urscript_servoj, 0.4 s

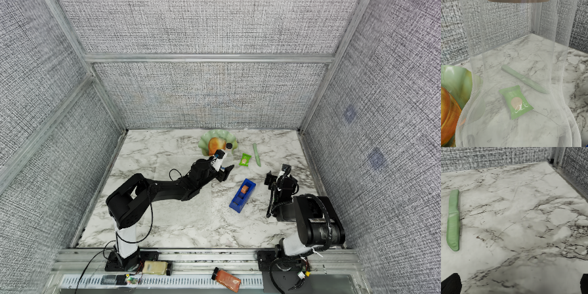R joints 0 88 14 54 13 5, 359 -350 75, 91 -25 -35, -26 -97 1, 94. L joints -45 111 59 39 -1 0, 385 -83 147, 69 -69 -24, -71 -71 0, 64. Camera -125 -50 885, 64 0 -77, 0 -100 0
servoj([-0.0074, 1.5388, 0.2482, 0.9348, 0.2303, 0.0795]) # right
rq_move(0) # right
servoj([-0.7917, 1.9380, 1.0224, 0.6811, -0.0161, -0.0045]) # left
rq_move(80) # left

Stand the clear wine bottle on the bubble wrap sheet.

servoj([-0.7911, 1.8781, 1.0327, 0.7107, -0.0157, -0.0058]) # left
rq_move(97) # left
